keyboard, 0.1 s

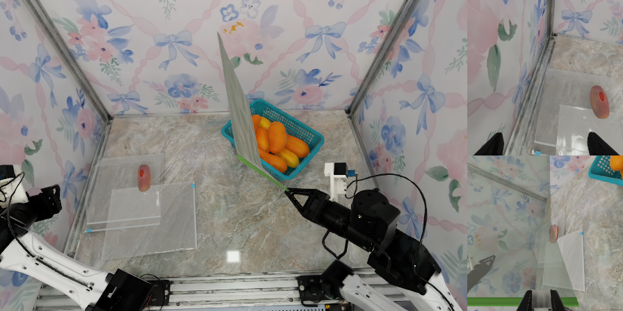R 136 562 259, -70 31 64, 50 85 14, 15. L -504 600 281, -23 54 81, 96 -1 28, 73. Camera 918, -1 84 55, 100 1 0

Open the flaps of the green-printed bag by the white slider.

R> r4 s1 k1 e1 j4 x15
